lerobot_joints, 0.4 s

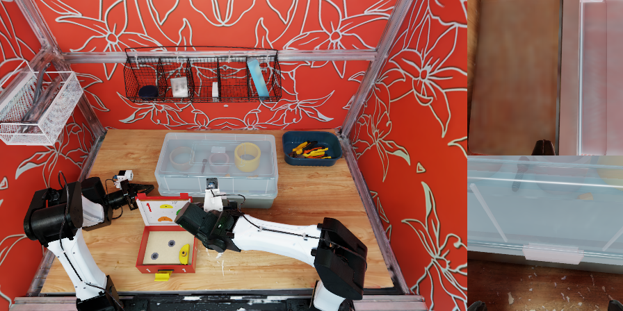R joints 67 95 70 -31 46 49, 269 10 164, 81 6 -58, 6 -100 -1, 83. L joints 18 115 40 52 78 -67, 383 255 87, 47 -88 -9, 4 -8 100, 0. Camera -132 -56 877, 64 1 -76, 0 -100 -1
{"right_j1.pos": 67.3, "right_j2.pos": 95.5, "right_j3.pos": 69.8, "right_j4.pos": -31.1, "right_j5.pos": 46.2, "right_j6.pos": 48.6, "right_grip.pos": 87, "left_j1.pos": 18.0, "left_j2.pos": 115.2, "left_j3.pos": 39.5, "left_j4.pos": 52.3, "left_j5.pos": 78.4, "left_j6.pos": -67.0, "left_grip.pos": 0}

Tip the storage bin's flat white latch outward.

{"right_j1.pos": 64.9, "right_j2.pos": 97.8, "right_j3.pos": 69.4, "right_j4.pos": -27.5, "right_j5.pos": 46.2, "right_j6.pos": 47.0, "right_grip.pos": 88, "left_j1.pos": 18.0, "left_j2.pos": 115.2, "left_j3.pos": 39.5, "left_j4.pos": 52.3, "left_j5.pos": 78.4, "left_j6.pos": -67.0, "left_grip.pos": 0}
